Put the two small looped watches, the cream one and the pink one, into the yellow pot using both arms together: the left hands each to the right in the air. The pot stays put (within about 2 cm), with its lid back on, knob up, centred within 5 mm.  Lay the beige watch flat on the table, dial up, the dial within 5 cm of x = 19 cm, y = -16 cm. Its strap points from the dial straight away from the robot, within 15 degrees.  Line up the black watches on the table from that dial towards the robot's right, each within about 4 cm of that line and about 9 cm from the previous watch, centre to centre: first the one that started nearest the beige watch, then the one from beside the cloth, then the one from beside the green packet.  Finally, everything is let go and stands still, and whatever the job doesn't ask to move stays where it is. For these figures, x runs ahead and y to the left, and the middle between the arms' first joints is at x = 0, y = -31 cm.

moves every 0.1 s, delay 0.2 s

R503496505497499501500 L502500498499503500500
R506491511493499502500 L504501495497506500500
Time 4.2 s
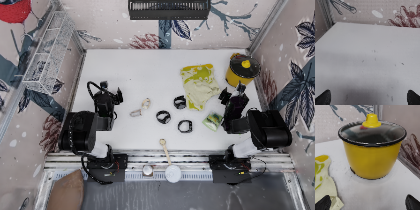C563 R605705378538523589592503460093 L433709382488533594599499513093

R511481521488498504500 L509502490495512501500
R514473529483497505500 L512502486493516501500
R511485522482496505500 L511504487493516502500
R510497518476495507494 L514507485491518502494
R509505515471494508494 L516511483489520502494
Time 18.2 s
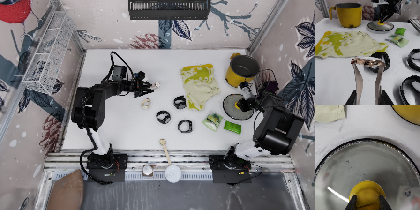C563 R613720367487589544595499530028 L493700377596527505506498400028

R492509495500498504500
R492510494499498505500
R492510493498498505528
R492509494499498505528
R492510493498498504517
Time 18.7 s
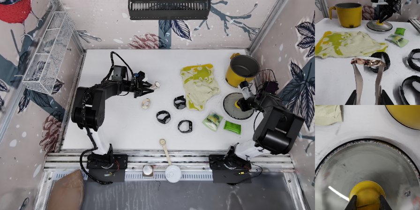C563 R614720368487588546595497531032 L493700377596527505506498400028

R494510491496499503500
R496508492496500502500
R498505495497500501500
R498503495
R499503496
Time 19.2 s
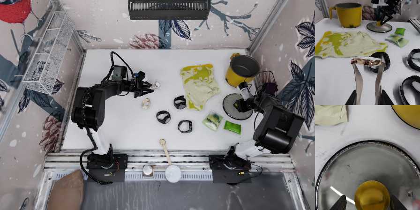C563 R612722367484587547595500532055 L493700377596527505506498400028

R500496493
R502489491
R495477490500498501513
R487464491503494500513
R473461499506490500508
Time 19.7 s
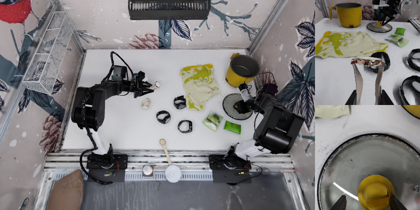C563 R612723364482588543595503532057 L493700377596527505506498400028

R464465506508487501500
R455472510507485502500
R468480508506489502500
R469479509506490502500
R467477511507489502500
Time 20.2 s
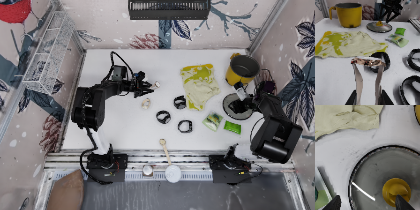C563 R601714363475586543590504544068 L493700377596527505506498400028

R459475512508487502500
R467476512508490502500
R469474513508491503500
R467473514509491503500
R459471516509489504500
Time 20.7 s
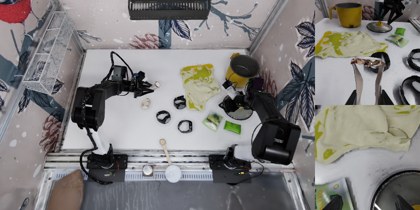C563 R587711364465584541581505559068 L493700377596527505506498400028

R464474513508491504500
R466472515509491504500
R464472516509491504500
R456470517510488505500
R466475516508492505500
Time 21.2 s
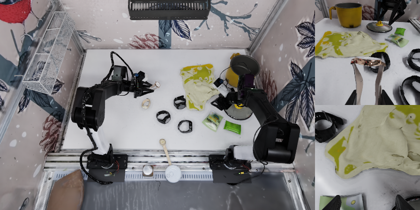C563 R574707366457581539572505570068 L493700377596527505506498400028

R467477516507492505500
R464478516506491505500
R456475517507488506500
R464476514507491506500
R465476514507491506500
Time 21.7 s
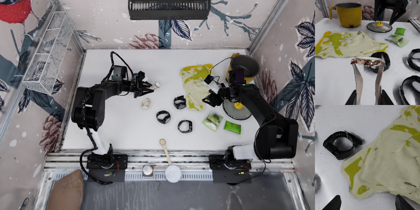C563 R560702369448578535560504580068 L493700377596527505506498400028

R462476514506491506500
R453474516507488507500
R461476513506490507500
R462476513506490507500
R460475513505489507500
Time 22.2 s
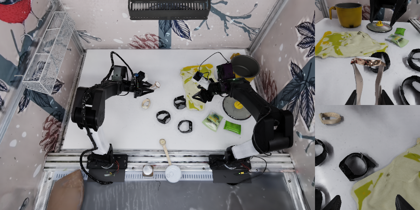C563 R546698372439574529547504588068 L493700377596527505506498400028

R452474513506487508500
R462478509505490507500
R463479507504490507500
R460477509504489507500
R452474511505486508500
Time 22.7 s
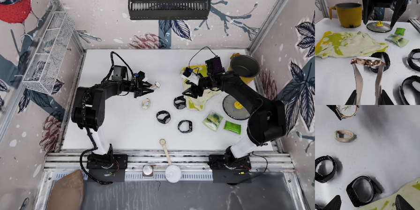C563 R532694375431569521534505594068 L493700377596527505506498400028

R462478507504489506500
R466482504503489506500
R469485502502490505500
R466485503503489505500
R468487501503489505500
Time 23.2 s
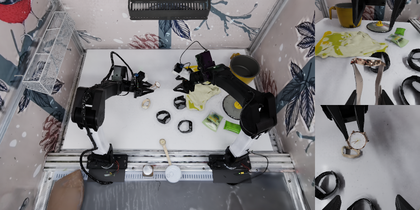C563 R519689378425564514521505598068 L493700377596527505506498400028

R473487501503491505500
R479488501502493504500
R481490501502494504500
R482491500502494504500
R483493499502494503500
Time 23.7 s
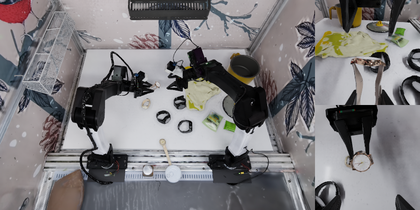C563 R511688380421561506512505599068 L493700377596527505506498400028

R483494499503495503500
R483493500503495503500
R485493500503495503500
R487491501503496503500
R490491501503497503500
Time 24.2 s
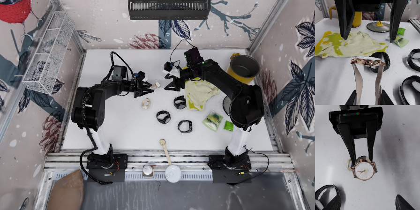C563 R507689379420560502507505600068 L493700377596527505506498400028

R491490500503498503500
R491490500503498503500
R492490501503498503500
R492491501503499502500
R495493502502499502500
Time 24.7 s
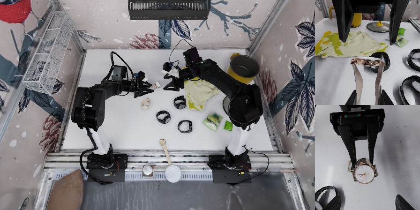C563 R506689379420560501505505600068 L493700377596527505506498400028

R497497502
R499499502
hold
hold
hold
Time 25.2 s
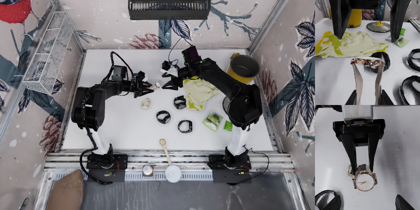C563 R504686379418558501503503600068 L493700377596527505506498400028

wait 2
R496503498499499499500
R492507497
R486511495498497499500
R484513494498496499500
R485512496498497499500
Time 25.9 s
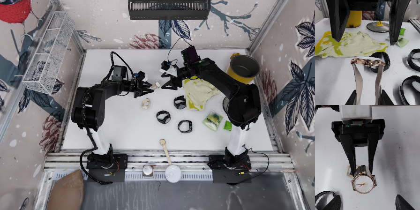C563 R503687380418558500503503600068 L493700377596527505506498400028

R488508498499497499500
R491504499
R492503499
R493505498499499499500
R492506498
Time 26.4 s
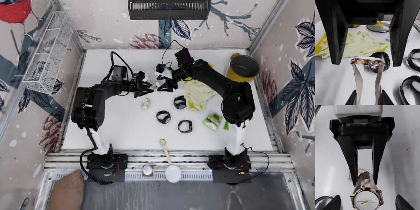C563 R498691379419559496499505600068 L493700377596527505506498400028

R492507499499498499500
R494505499
R496503499499499499494
R499502497499500499494
R500502496499500499488
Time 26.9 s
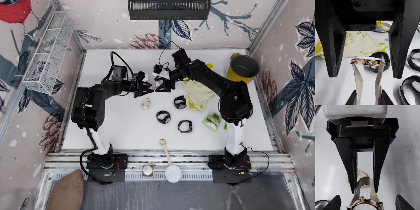C563 R495693379419559494497505600067 L493700377596527505506498400028

R500502496499500499488
R500502497499500499488
R501502497499500499488
R501502498499500499488
R502502498499500499488
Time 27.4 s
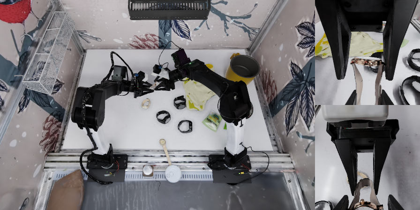C563 R494693379419559494496505600047 L493700377596527505506498400028

R502502498499500499488
R502501499500500499488
R502501499500500499494
R502501499499500499494
R502501499499500500494
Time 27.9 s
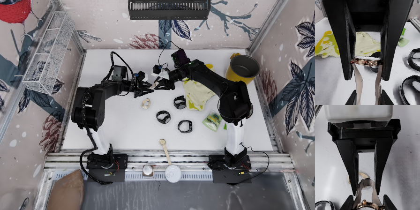C563 R494693378419559494496505600037 L493700377596528505506498400028

R501501499499500500504
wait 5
L500499500500500499526
L500499500500500499526
L500499500500500499517
R499497502
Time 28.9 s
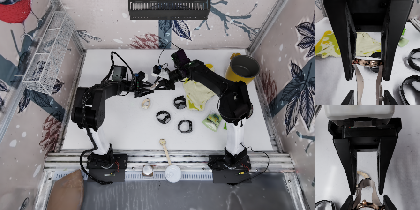C563 R495694378420559493496507600037 L493700377596528505506498400044

R498496503
R498496503
R504492503 L493499497
R509488503 L486498497
R522484505502502500500 L481498493498497502512
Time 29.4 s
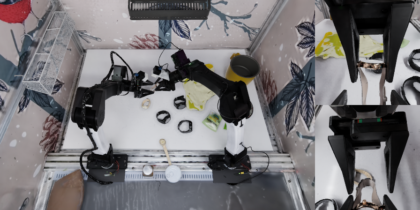C563 R495694377420560492496508600037 L493699377596527505506498400053

R535479509503505499500 L477497492499493504512
R537476509503505499500 L480496491500492505507
R540476509504508498500 L486498488501489507500
R541482509504510497500 L490502490500486509500
R544488509503512495500 L491506491499483511500
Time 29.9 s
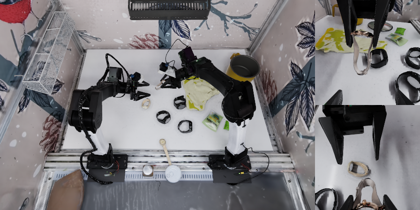C563 R504691381420560496502508600037 L487699374596528509510495401064

R534492509503510495500 L493503498501486509500
R535493511503511494500 L494502500501486509500
R537494512503512493500 L495504499501485509500
R545494514503514492500 L494507494500483510500
R539493513503513493500 L494504497501485509500
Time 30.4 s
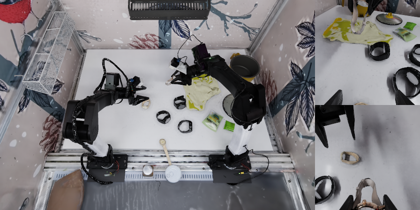C563 R517688384422563506514507599037 L485701370591537521525494403064

R540493513503513493500 L493503499501484509500
R541494512501514493500 L493504499500483509500
R546494513500516493500 L492507495498481510500
R537494510500513494500 L492504498499484508500
R538494510500513494500 L491503500499484508500
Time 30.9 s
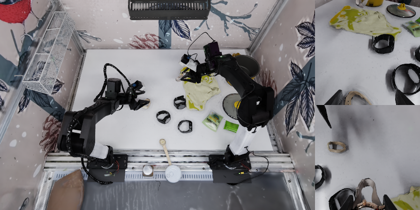C563 R531687390428567518528505596037 L484704365583546533539494408064

R539494510499514493500 L490506499499483509500
R545493512499516493500 L490508495498482509500
R540491511500514494500 L490507496498484508500
R541488512501514494500 L488507497497482508500
R541485513501514493500 L488509495496481509500
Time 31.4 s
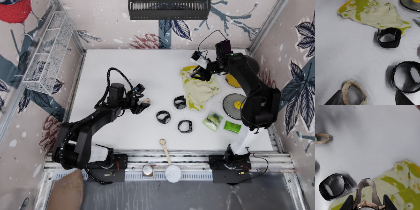C563 R546688394435571527544506590037 L484705362573553543553496415064

R545483516501516493500 L488510491495480510500
R537484513501513494500 L487508495496483508500
R537488512500513494500 L485509496496482508500
R539491512498514494500 L484511495495481508500
R546492515498516493500 L486511490494480508500
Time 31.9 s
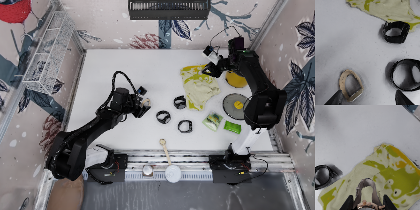C563 R560686399443574536557505582037 L483707359562561550565496424064

R541495514498514494500 L486508494496483507500
R541501514496514494500 L484508494496481507500
R541504514494515494500 L483510494495480508500
R547502516494517494500 L484510490494479508500
R539501512495514494500 L484507494496482507500
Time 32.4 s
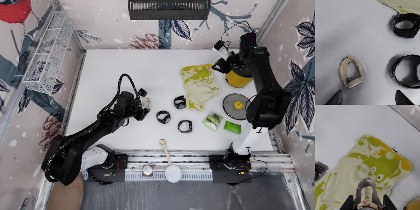C563 R574682403452577543569503572037 L482710355550568554576496435064

R539502511495514495500 L483507500497481507500
R540503512495514495500 L485506504497481507500
R546503515494516495500 L487506505496480507500
R540504511495514495500 L489502507498483506500
R541504510494514495500 L490500510499483505500
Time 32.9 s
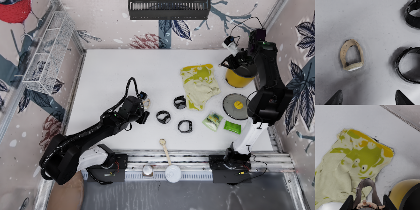C563 R588682409462580546580503561037 L481714351536576554586496449064

R541504509494514495500 L491501512499482505500
R547503514494516495500 L492504514497481506500
R542505510494515495500 L492502513498484505500
R542512507492515495500 L491500512500485505500
R541517505490515495500 L491499510501487504500
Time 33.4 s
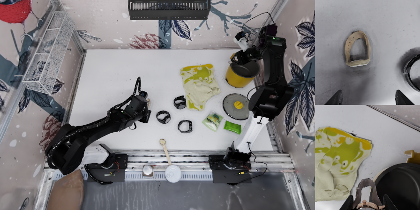C563 R603682414472583548588503547037 L480718353524582552593496464064

R539518506491514495500 L492498509501489505500
R539528503490514495500 L493496508502491504500
R536536499488513495500 L493494507503494504500
R530535499489511495500 L493494506503495504500
R524537502490509494500 L493494505503496504500
